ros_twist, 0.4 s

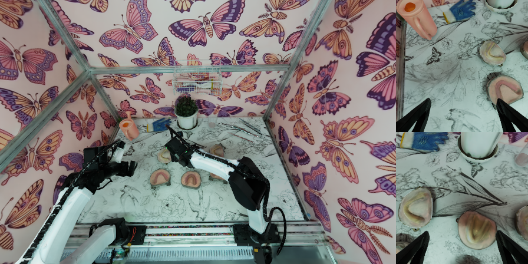R 373 34 119, 66 10 -74, 20 -98 5, 95. L 276 303 176, 64 -9 -76, -18 -98 -4, 95. Camera -49 -48 798, 64 0 -77, -1 -100 -1

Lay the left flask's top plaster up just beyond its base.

right_twist: {linear: {x: -0.033, y: -0.134, z: 0.029}, angular: {x: 0.00, y: 0.05, z: -0.02}}
right_gripper: {position: 0.095}
left_twist: {linear: {x: -0.002, y: -0.010, z: 0.000}, angular: {x: -0.02, y: 0.05, z: 0.00}}
left_gripper: {position: 0.095}
